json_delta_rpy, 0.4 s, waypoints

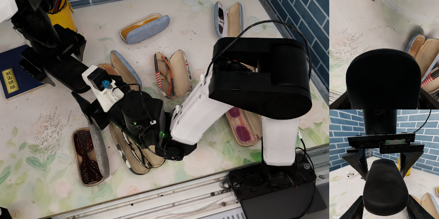R 262 67 170, 82 57 0, 57 -82 6, 59. L 329 114 166, 5 -9 -99, 58 -81 10, 82. Camera -143 -11 694, 50 -12 -86, -25 -97 -1

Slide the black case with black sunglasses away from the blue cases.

{"right": {"grip": 0.51}, "left": {"position": {"x": -0.8, "y": 0.3, "z": 9.4}, "rotation": {"roll": -1.0, "pitch": -1.5, "yaw": 0.5}}}
